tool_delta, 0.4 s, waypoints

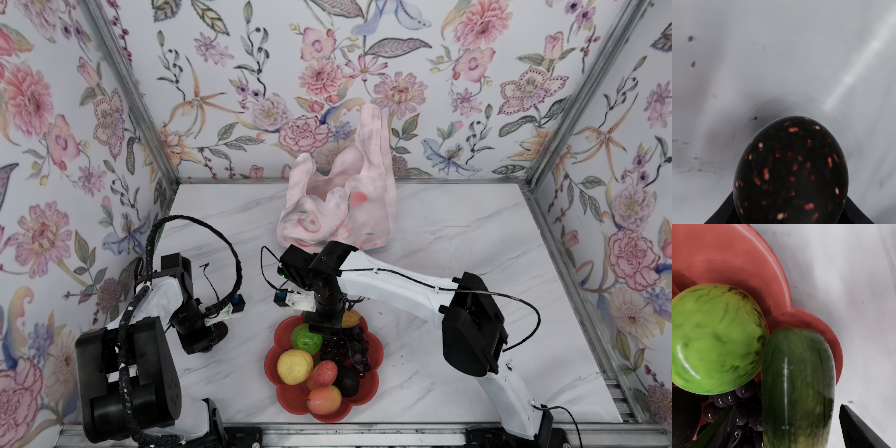R -14 789 379, 0 99 11, 15 -11 98, 73. L -303 837 348, 2 100 1, 52 0 -86, 49. Camera 868, 0 77 64, 100 0 0

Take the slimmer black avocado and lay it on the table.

R498502512500498499493 L501501502500501500520
